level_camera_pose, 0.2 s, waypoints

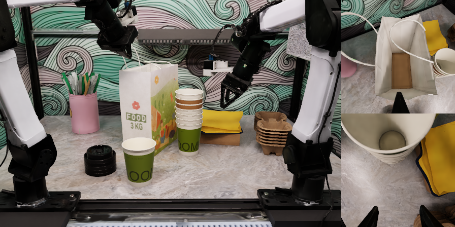R 169 221 869, -37 91 20, 42 -3 91, 57. L -123 86 898, 30 69 66, 91 0 -42, 0. Camera 403, 0 28 96, 100 0 0
R542555467463591520542497591057 L469521475530569566591500458000

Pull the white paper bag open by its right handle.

R548555469461591514534500594052 L473521476531569565590500457000
